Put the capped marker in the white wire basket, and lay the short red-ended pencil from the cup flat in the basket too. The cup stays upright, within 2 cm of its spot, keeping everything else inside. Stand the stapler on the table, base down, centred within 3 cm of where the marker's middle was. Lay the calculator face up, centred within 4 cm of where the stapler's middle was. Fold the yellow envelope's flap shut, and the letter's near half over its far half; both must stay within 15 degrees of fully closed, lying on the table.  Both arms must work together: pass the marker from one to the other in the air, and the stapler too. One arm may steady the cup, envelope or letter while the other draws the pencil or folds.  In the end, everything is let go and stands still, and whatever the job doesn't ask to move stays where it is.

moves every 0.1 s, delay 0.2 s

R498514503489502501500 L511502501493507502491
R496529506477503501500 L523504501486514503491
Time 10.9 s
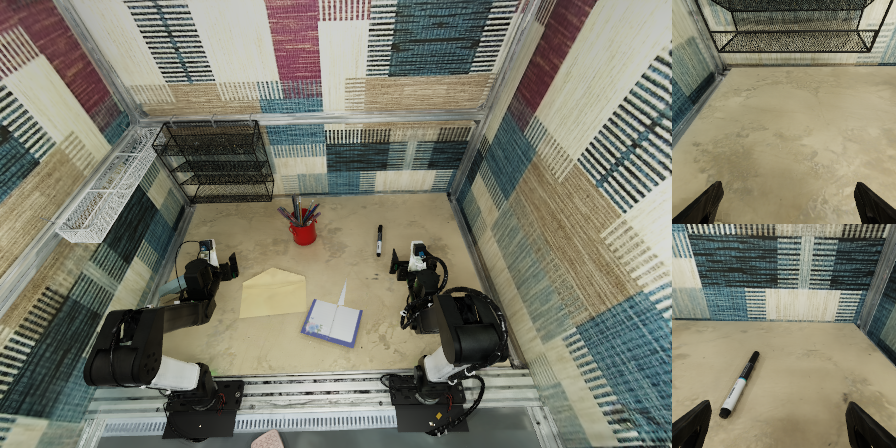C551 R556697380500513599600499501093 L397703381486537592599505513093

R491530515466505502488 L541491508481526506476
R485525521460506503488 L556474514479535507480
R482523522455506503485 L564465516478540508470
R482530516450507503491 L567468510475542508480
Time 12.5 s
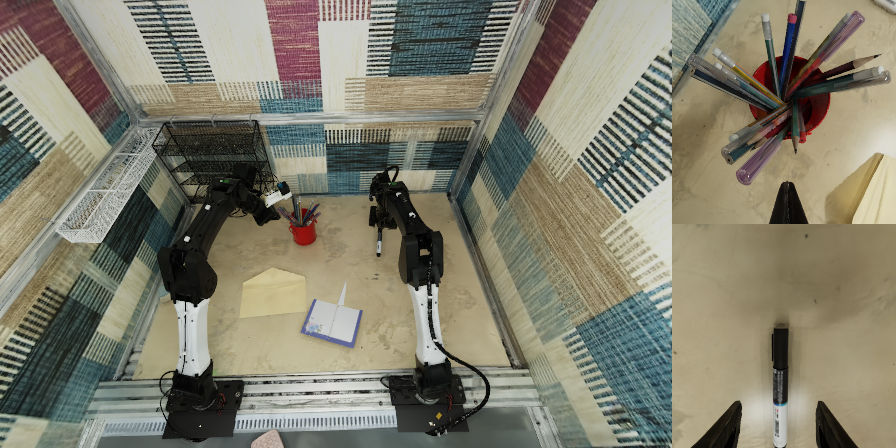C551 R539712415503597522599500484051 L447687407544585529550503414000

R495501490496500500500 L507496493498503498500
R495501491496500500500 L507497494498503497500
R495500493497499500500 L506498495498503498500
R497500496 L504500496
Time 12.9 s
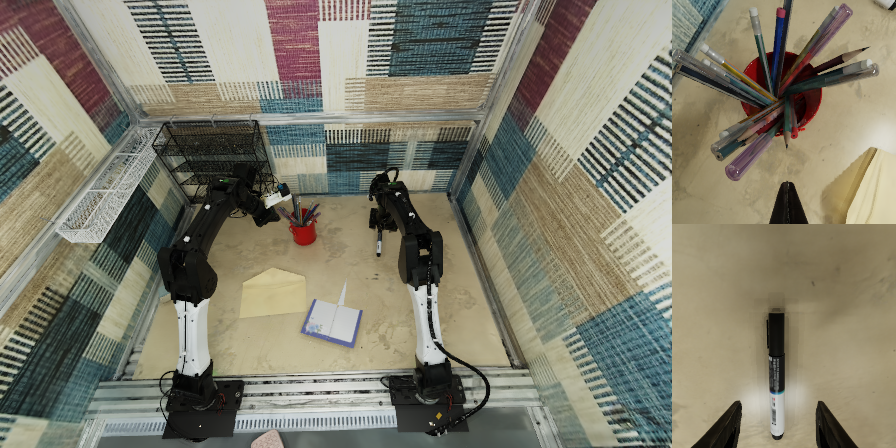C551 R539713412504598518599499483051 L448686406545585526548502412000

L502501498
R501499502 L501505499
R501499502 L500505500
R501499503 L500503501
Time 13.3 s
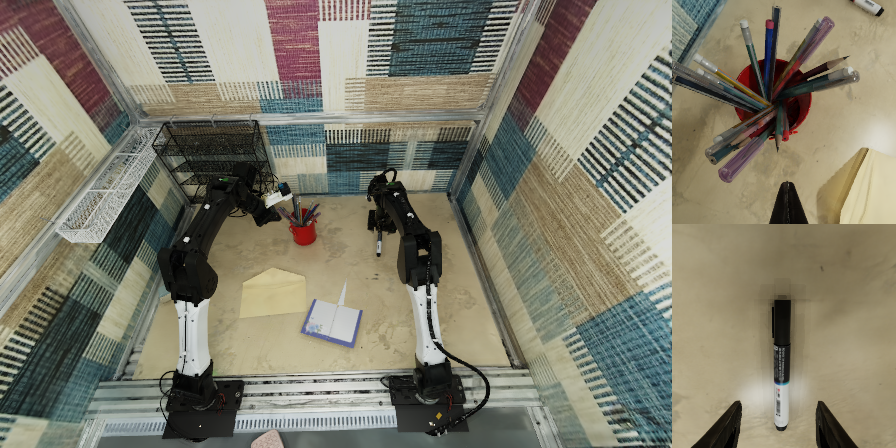C551 R537713410503599515599499484051 L449685404547585525546500411000

R501499503
R501499502
hold
R501502500
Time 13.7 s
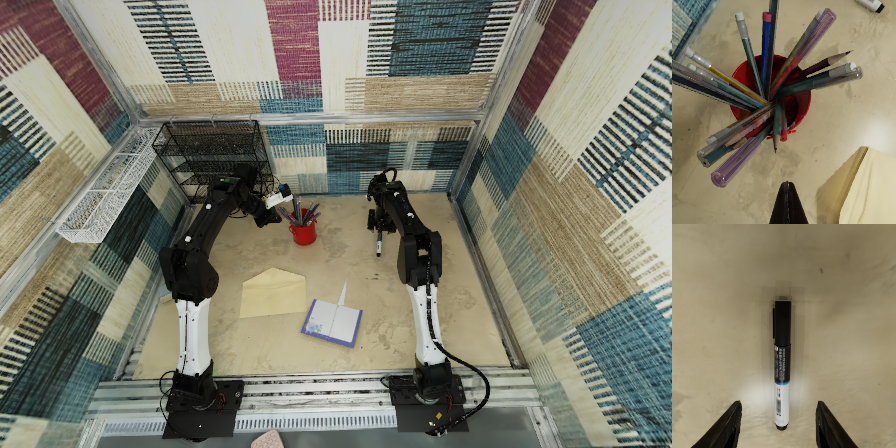C551 R537712411503599516599499484051 L449686404547585523546499411000

R501502500
R501502500
R501502500
R501512505501500500500 L502499502
R502522509 L505499503
R502533510 L508504505501500499500
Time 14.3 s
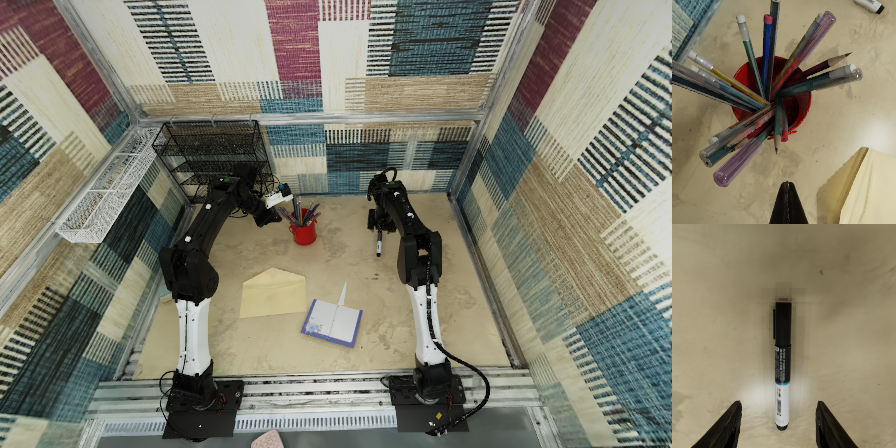C551 R537712411503599516599500484051 L449686405547585524546499411000

R502541508 L509511504
R502539504 L509518506
R503531502499500500500 L510523507
R503518503 L508523507
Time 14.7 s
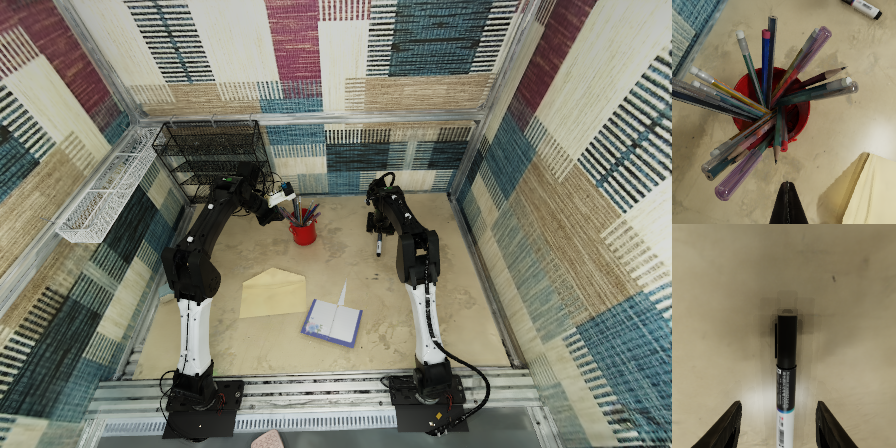C551 R537721413503599516599500484051 L452685405548584525545501411000

R502509504 L506521506
R502505502 L502515505
R502505500 L499511506499498501500
R502506499 L498509506499498501527
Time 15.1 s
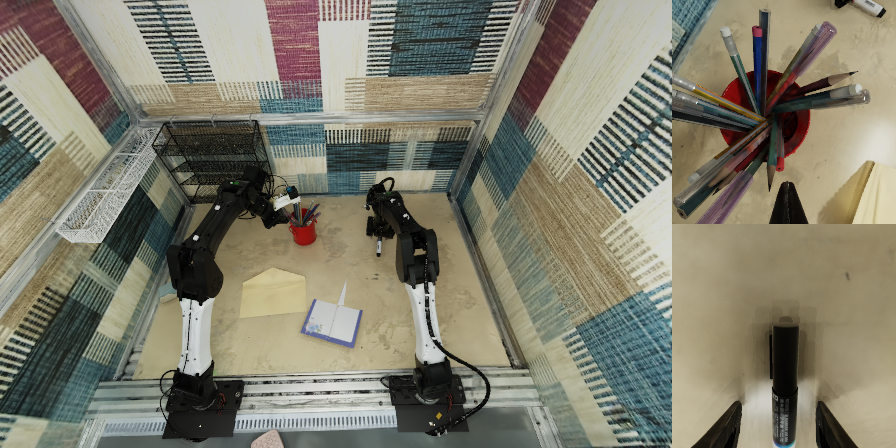C551 R537725413503599516599500484051 L454690406548584524544500410000

R502505498 L497509507499498501527
R502505498 L497506505499498501518
R501505498 L498503505
R501502499 L499505506
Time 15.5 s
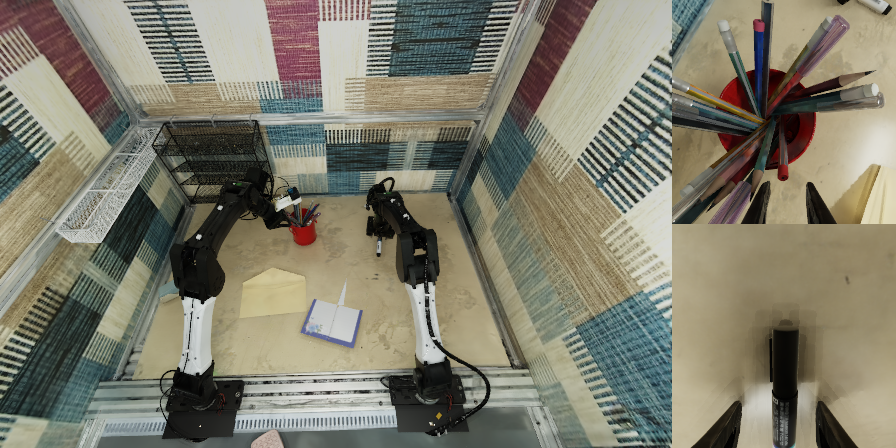C551 R537726413503599516599500484051 L455693408548585523544499410026

L502510506500497501500
L504515504
L505517503
L503515503
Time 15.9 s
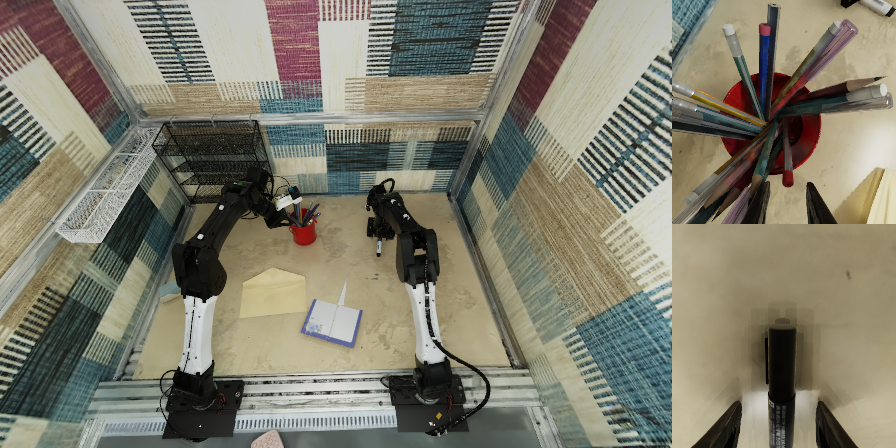C551 R538727413503599516599499484051 L456693409548584524544500410026

L499510504
L497505505
L496505504
L495506503
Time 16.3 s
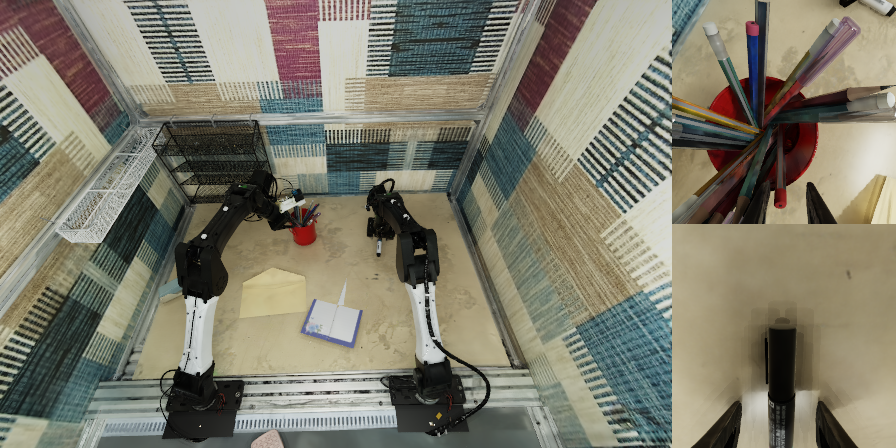C551 R538727413503599516599499484051 L458696409549584523544499410026

L495506503
R500500500500500500460 L496506502499498501474
R500500500500500500460 L496503502499499501474
R500500500500500500475 L497502501500499501490
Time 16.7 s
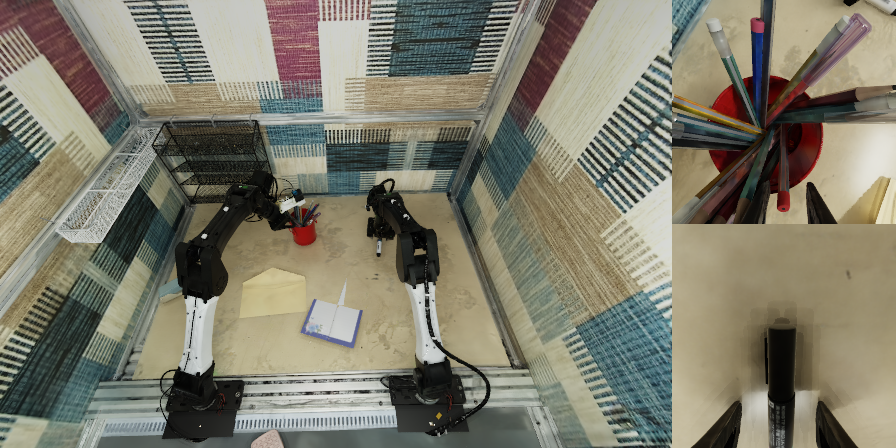C551 R538727413503599516599499484041 L457697409548584524545500411018

R500500500500500500491 L498502500
R500500500500500500492 L499502500
R500500500500500500492 L498502500
L498502500
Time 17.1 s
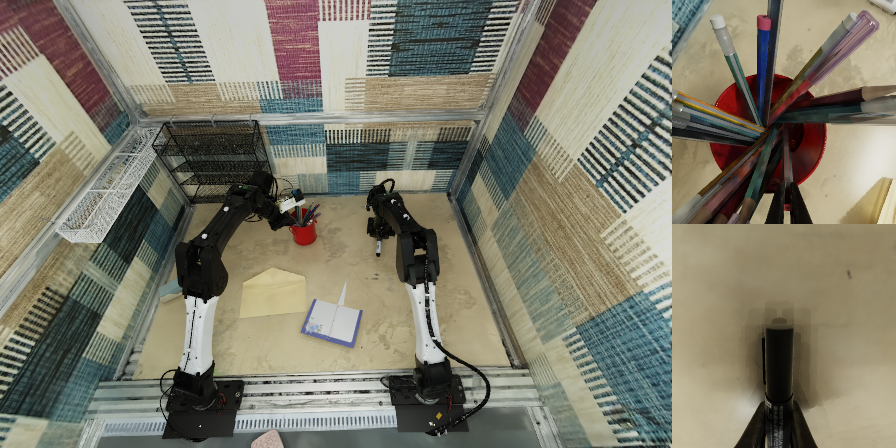C551 R538727413503599516599500484016 L457697409547585525546500411004

L499502500
hold
hold
L499501500
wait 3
L499498499
L498494498
L497488496
L496481494
L495477493
L495473494
L496478495
L498483497
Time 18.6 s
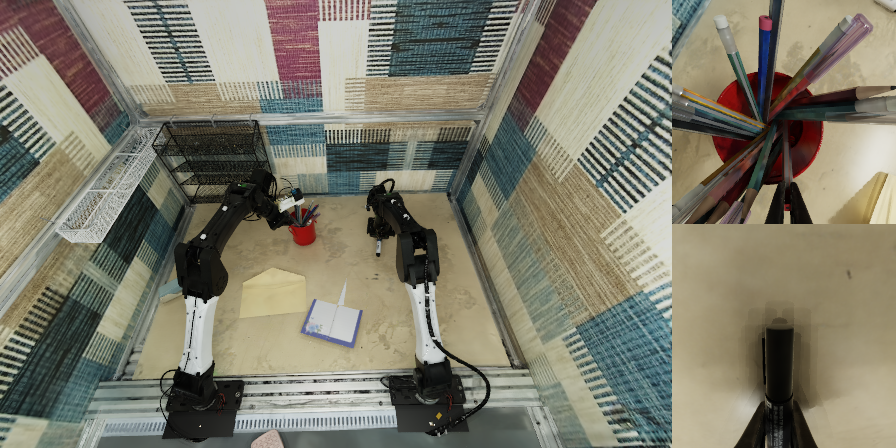C551 R538727413503599516599500484016 L456695409545586524547500412004

L499489497
L501489498502501498497
L501489499502501498497
L501489499502501498497
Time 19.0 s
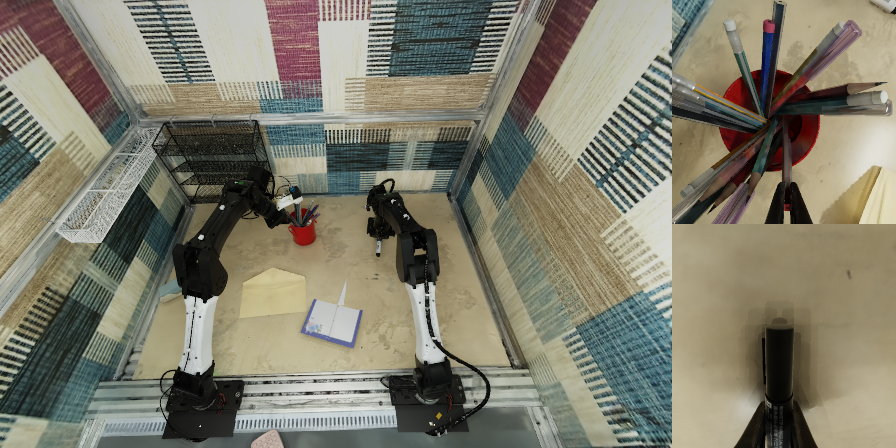C551 R538727413503599516599500484016 L455692408545586524547500412004

L501489499502501498497
L501489499502501498497
L502489499502501498497
L502489499502501498497
L502490499502501498497
L502490499
L502490499
L501491499
L501493500
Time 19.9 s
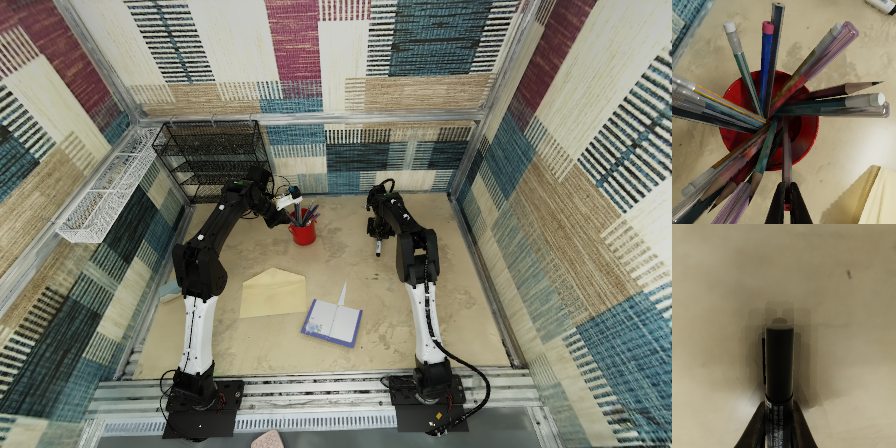C551 R538727413503599516599500484016 L455692408546586524547500412004

L501497500
hold
L500503500
L500502500
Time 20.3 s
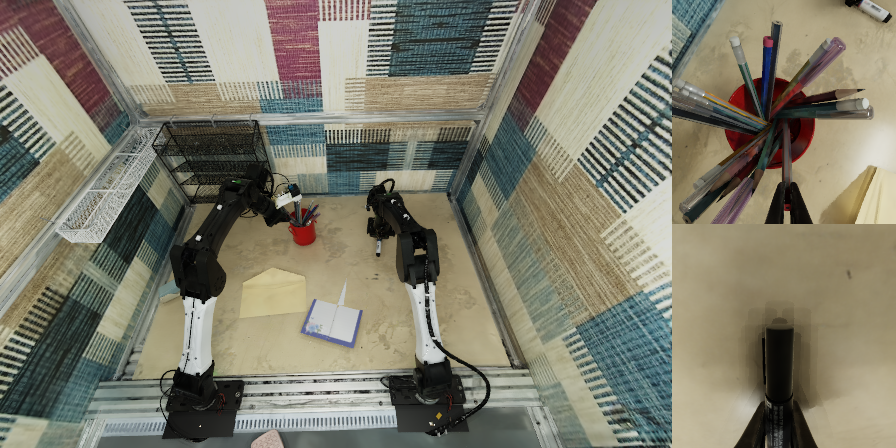C551 R538727413503599516599500484016 L455689408547585525546501411004

L500502500
L500503500
L500502500
L500503500
L500502500
L500502500
L495494494499497500497
L490486488498495500497
L484471481498492500497
L479457478499491500497
R499487494499500501490 L471449474500490498497
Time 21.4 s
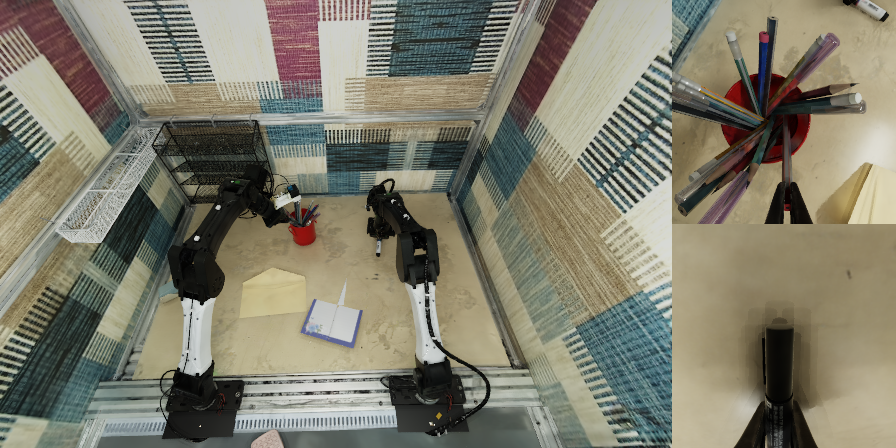C551 R538727413503599516599500484016 L454688406547585525547500412004

R497473488 L465448471500491497497
R488449475501503509490 L464445467501486497497
R479425463503505515490 L467444463501481496497
R469407453507509524490 L465446457505477495497
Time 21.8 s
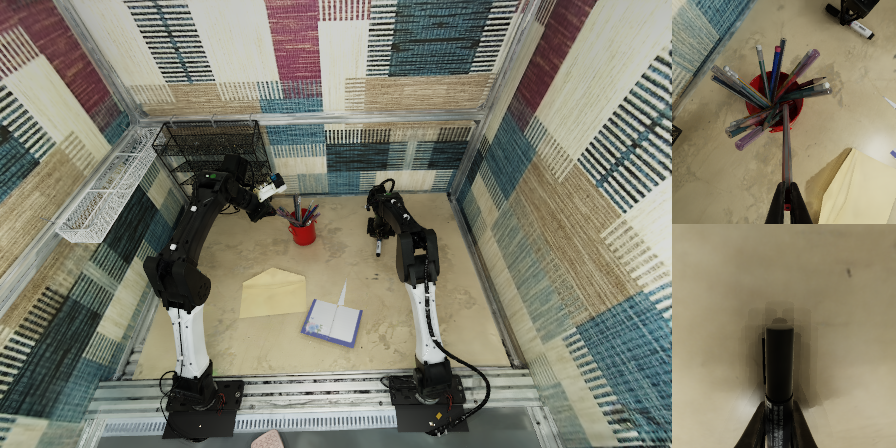C551 R538726411502599513599500484016 L444667399546582535556503418004

R458398453512511530490 L458448456510474494497
R450405449512512534490 L450452456513472494497
R446415449511512535490 L443450463517470494497
R442424453509513535490 L444450467519470493497
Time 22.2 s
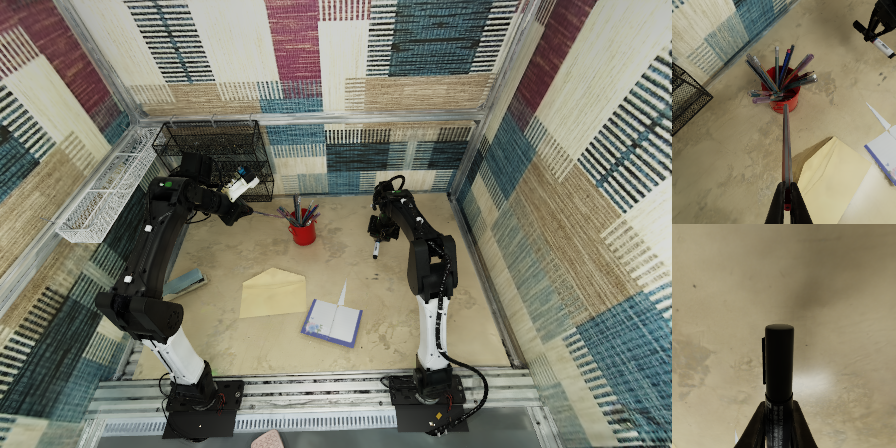C551 R532705396485597518595519477016 L434650383543576548571504429004

R439426456509513535490 L446453468518471493497
R431427463510513536490 L447454469517472493497
R427427468510513536490 L447454469517474493497
R421431475510513535490 L443459471516477493497
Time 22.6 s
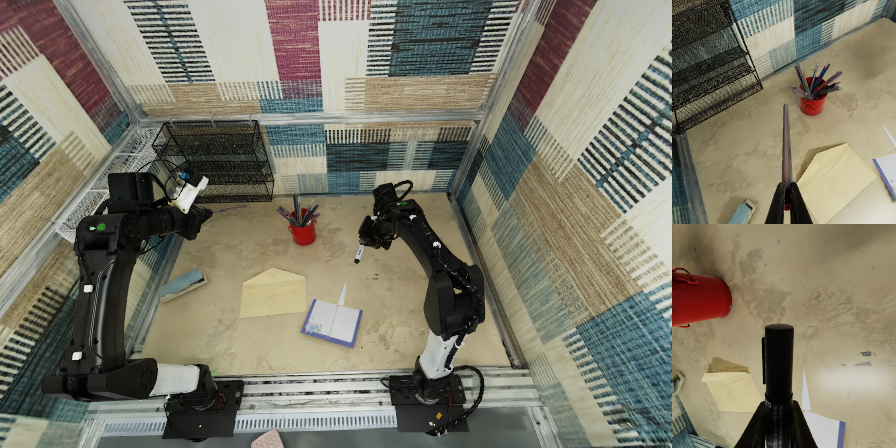C551 R513684378457585530580551468016 L414630365528559576590511458004

R418434482510513534490 L441464473516480493497
R415441488509513532490 L435473480514485494497
R415443493509514531490 L432478485513489495497
R421448498509513528490 L426487491511493497497
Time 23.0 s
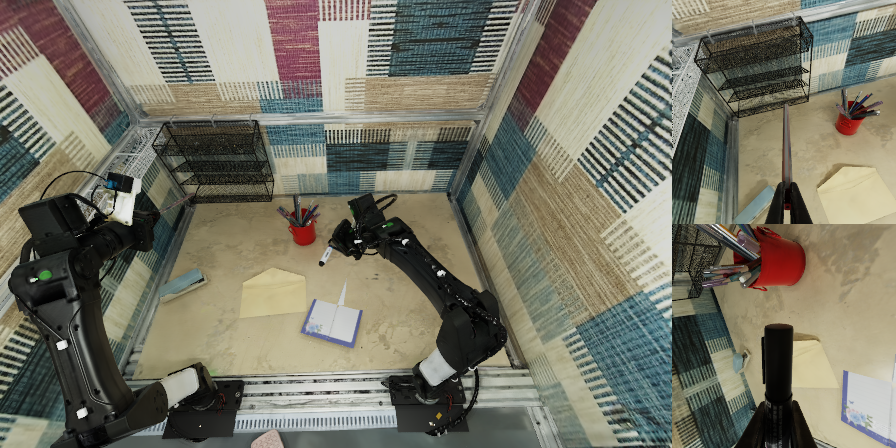C551 R490672369439571537562571467015 L395618353508544589598511485004

R426455503508512526490 L424491495510497499497
R444465507506510520490 L427496498508500500497
R458465507506508516490 L429499499507500500497
R477461508507507514490 L447498500506501501497
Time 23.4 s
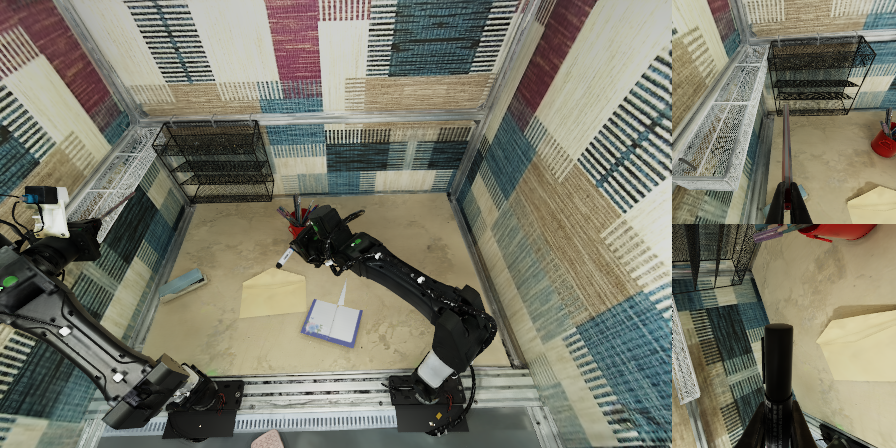C551 R464666364429556542545582466015 L367615346492536593600506506004

R488459508507505512490 L461497500505501502497
R494463507507504510490 L479495502504502503497
R495467505506503508490 L489494503503502504497
R495469505506502508490 L492496504502502503497
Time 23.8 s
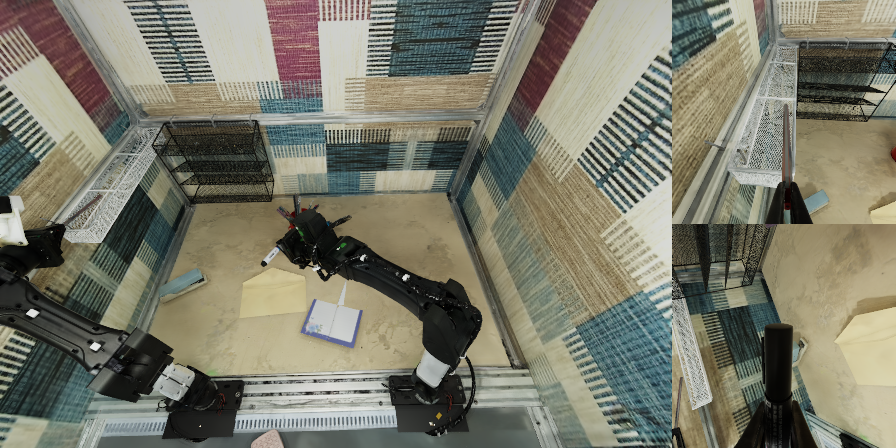C551 R458665364428552546539585465016 L350616344490533594599502510004

R495470504506502507490 L492497504
R496473503505501507490 L492498503
R497482500504501504490 L492498503
R499490499502500502490 L492500503
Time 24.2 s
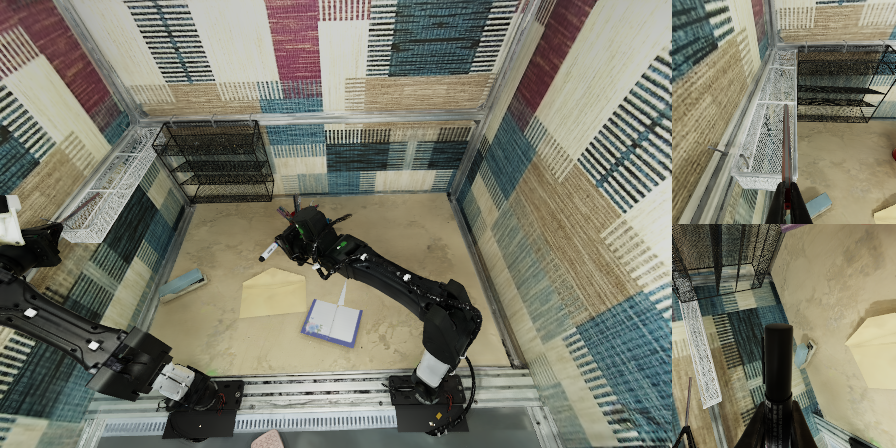C551 R457660366427548549535587467016 L350615345491531595600504508004

R501494498 L494502502
R502495499 L496501501
R502496499
R502496499
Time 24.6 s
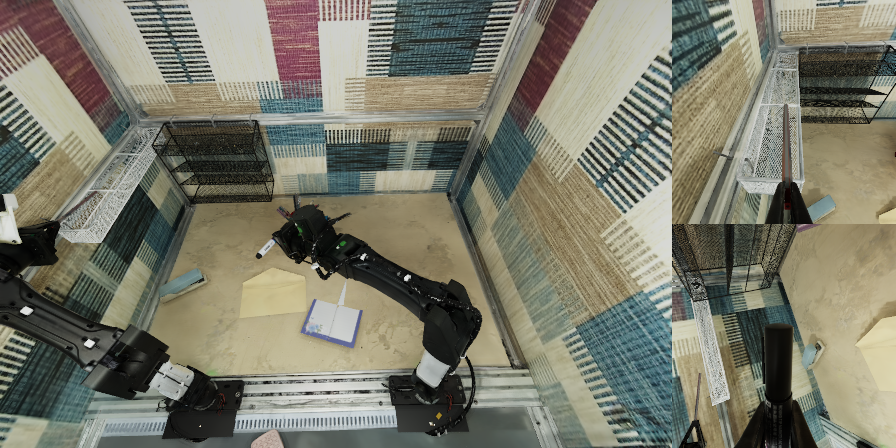C551 R456658366426545550533589468016 L348615345491530595600505508004

R502496499
R502496499
R502497499
R501499499
hold
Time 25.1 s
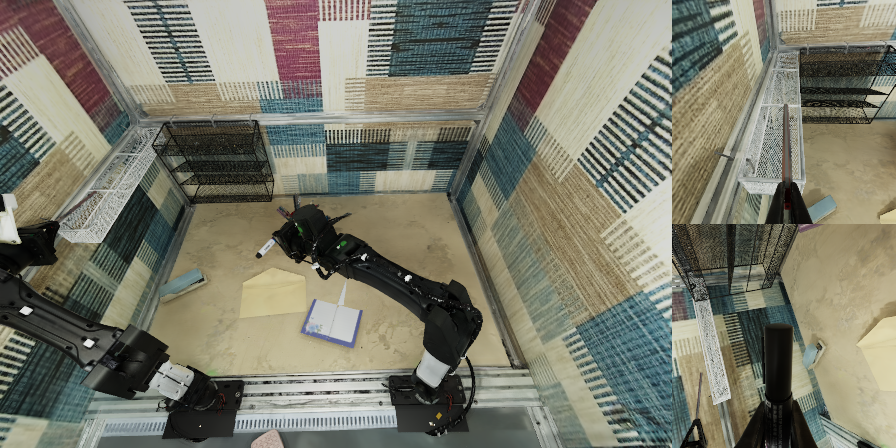C551 R456657366426545550533589469016 L348615345491530595600505508004

R500502500
R500502500
R500502500
R500503500
R500503500
R500503500
R500503500
R500502500
R500502500 L499508501496500500497
R500502500 L497515501493500500497
L495521503490500500497
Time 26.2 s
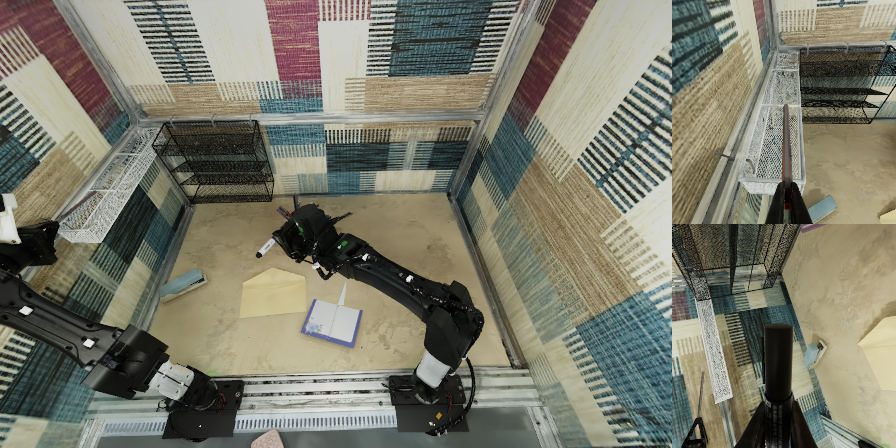C551 R456657366426544550532589469016 L348615345491530595600506508004

L493525503488499499497
L494523509489499499497
L495520513491499500497
L496516517494498500497
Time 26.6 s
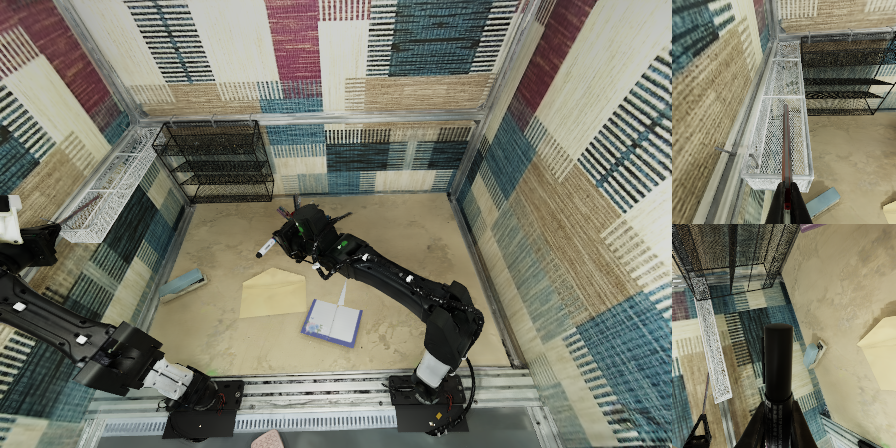C551 R456657366426545550532589469016 L346619347492536593600507506004

L496512518496498500497
L493512520497497500497
L492513521498497499497
L491515522498496499497
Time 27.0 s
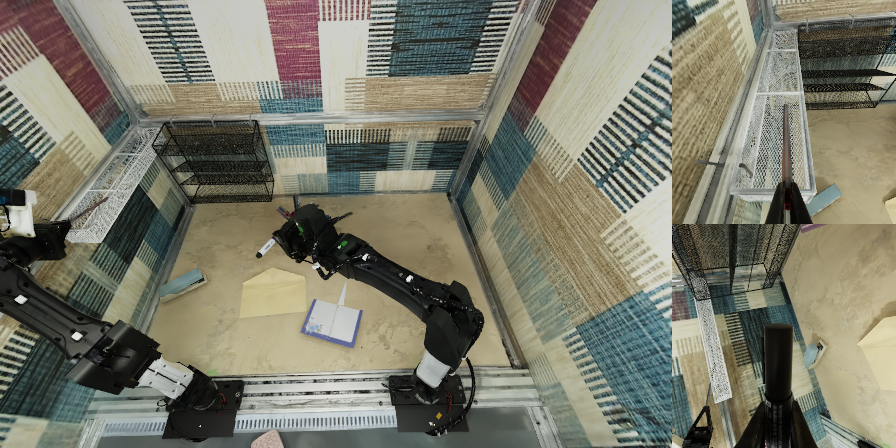C551 R456657366426545550533589469016 L346622352493540591600508504004

L490515523498496498497
L491514521498497498497
L492513519498497499497
L493511512498497499497
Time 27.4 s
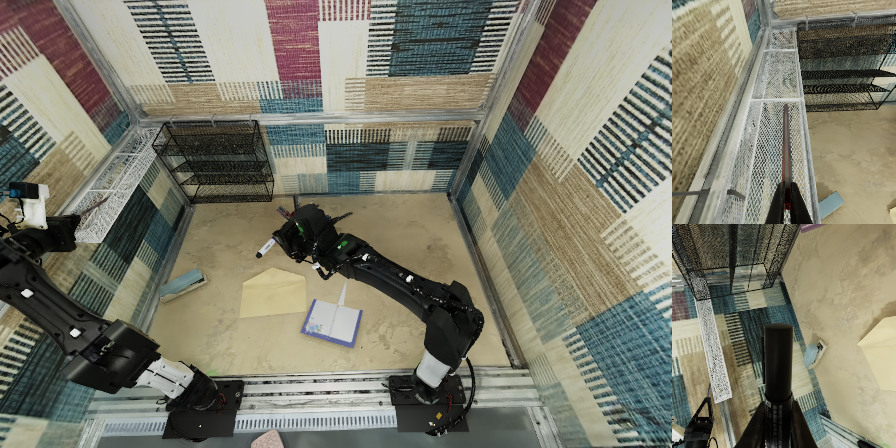C551 R456657366426545550533589469016 L346624358494541591600508503004

L495509507498497499497
L495507504498497499497
L495507503498497499497
L496507503498497499497
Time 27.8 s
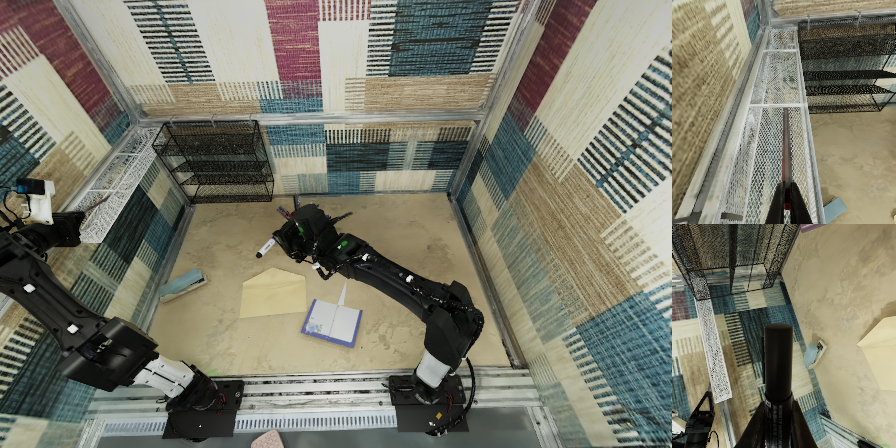C551 R456657366426545550533589469016 L345626362494541591600507503004

L496507503
L497506502499498499515
L498505501499499499515
L499503500500499499511
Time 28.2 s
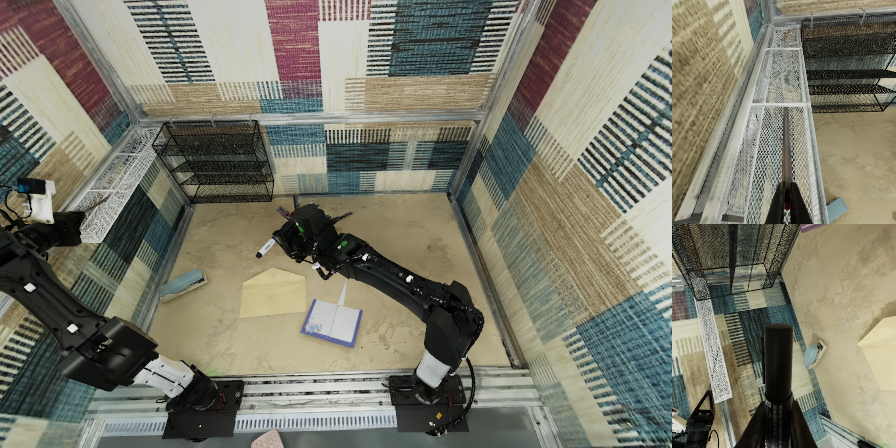C551 R456657366426545550533589469016 L345626362493542590600507505005

hold
hold
hold
L502500499
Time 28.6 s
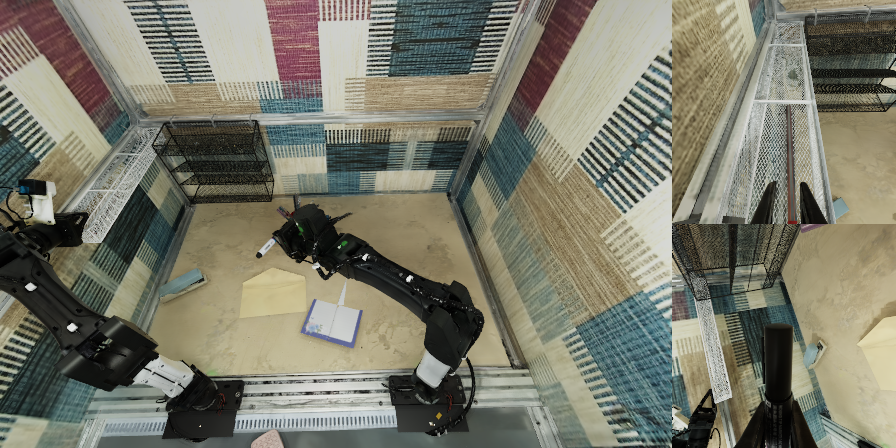C551 R456657366426545550533589469016 L344628362492542590600506506017

L502500499
L502500499
L502500499
L502500499
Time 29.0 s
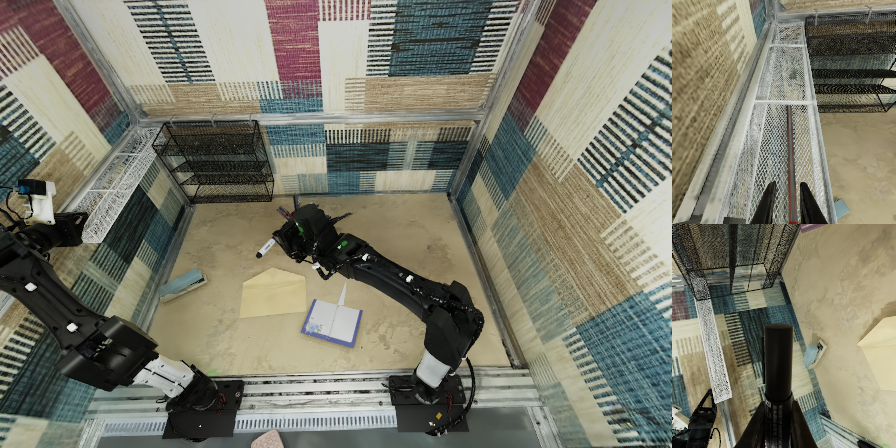C551 R456657366426545550533589469016 L344628362492542590600506506017

L502500499
L502500499
L502500499
L502500499
L502500499
L502500499
L502500499
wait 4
L505489496502500499506
L509479491504500498506
L529474485503502497500
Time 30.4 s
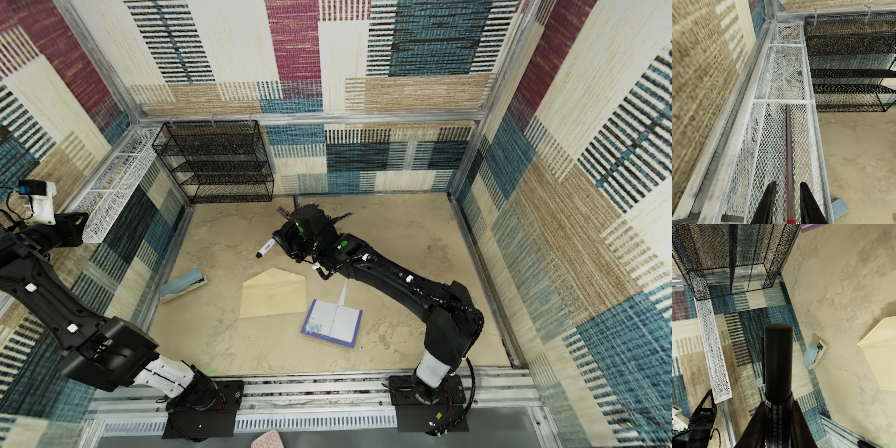C551 R456657366426545550533589469016 L344628362492542590600506506020

L547470481502503497500
L569478480498506498517
L583488482495508498517
L586503484494510498509
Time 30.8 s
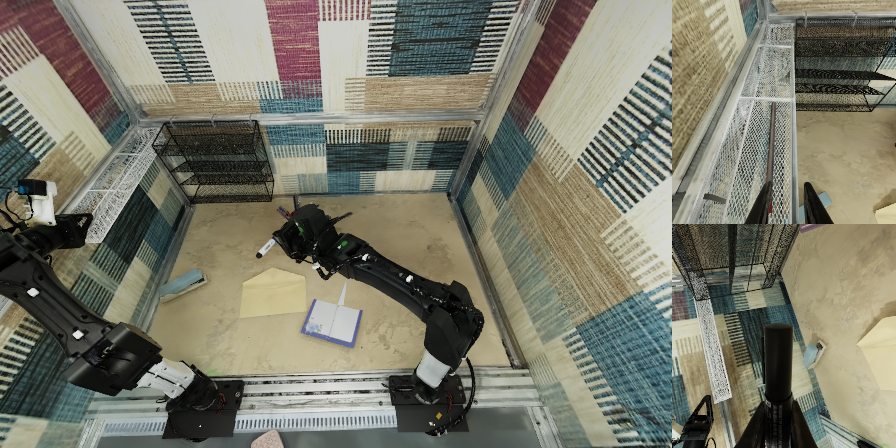C551 R456657366426545550533589469016 L353624358495543590600502505027

L578517483493508497500
L568529482494507495508
L563531483496506495508
L558531483500505496500
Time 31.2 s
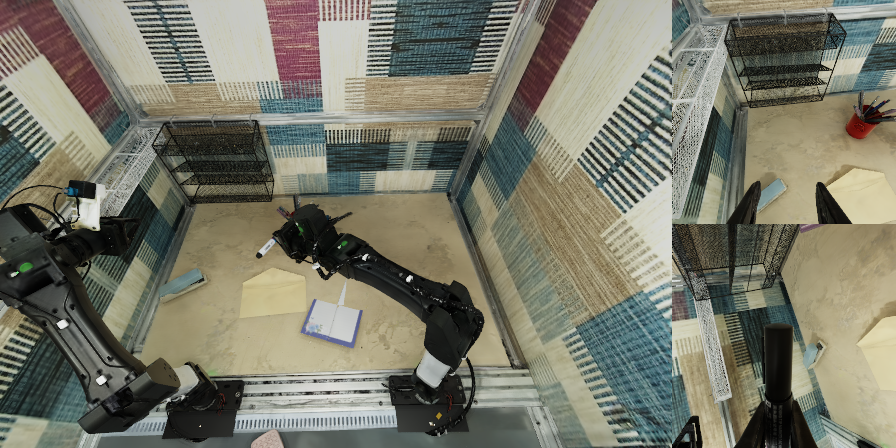C551 R456657366426545550533589469016 L385623352510547588599501488041

L556527485504504498500
L553523488506502497508
L551519491508500496508
L553516494509501494500
